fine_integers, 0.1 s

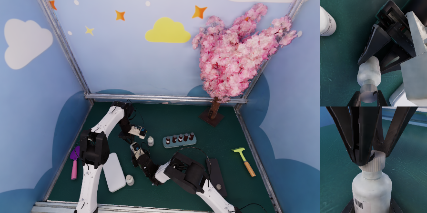R 362 149 21, 79 54 -28, 56 -83 0, 38. L 387 166 84, -28 -18 -94, -94 25 23, 22. Camera -56 -1 860, 68 0 -73, -1 -100 0
36247,14933,2149,-21659,-6671,-16255,3761,38705,16624,8438,17392,-22021,-456,2197

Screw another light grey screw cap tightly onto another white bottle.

36028,15068,2121,-21648,-6756,-16073,5426,38697,16617,8342,16790,-22590,-328,0
